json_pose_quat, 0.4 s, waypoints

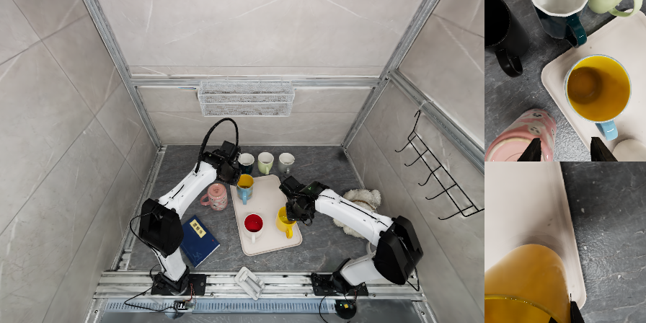R 235 -161 108, 17 -6 -98, -1 -100 6, 7. L 377 110 182, 37 -19 -91, -38 -92 4, 42. Camera -116 68 891, 64 0 -77, 0 -100 0
{"right": {"position": [0.235, -0.161, 0.108], "rotation": [0.031, 0.996, -0.005, 0.084], "gripper": 0.007}, "left": {"position": [0.377, 0.110, 0.182], "rotation": [0.061, 0.958, -0.188, 0.207], "gripper": 0.042}}

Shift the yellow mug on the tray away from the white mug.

{"right": {"position": [0.240, -0.156, 0.114], "rotation": [0.014, 0.995, 0.002, 0.102], "gripper": 0.000}, "left": {"position": [0.369, 0.152, 0.181], "rotation": [0.109, 0.910, -0.329, 0.228]}}
